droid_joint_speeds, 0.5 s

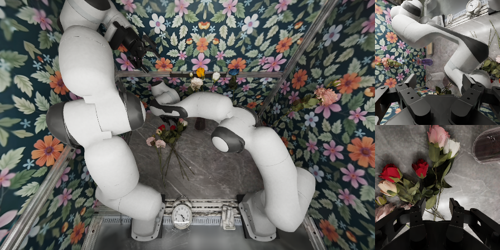R joints 44 49 3 -65 -5 101 13, 502 192 156, -12 -19 -97, -17 -96 21, 46. L joints -19 13 40 -67 -50 50 142, 492 240 604, -31 -64 -70, 0 74 -68, 85. Camera -91 84 916, 61 0 -79, 0 -100 0

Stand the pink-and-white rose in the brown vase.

[-0.11, -0.05, 0.03, -0.28, 0.07, 0.35, -0.17, 0.73, 0.00, 0.00, 0.00, 0.00, 0.00, 0.00, 0.00, 0.00]
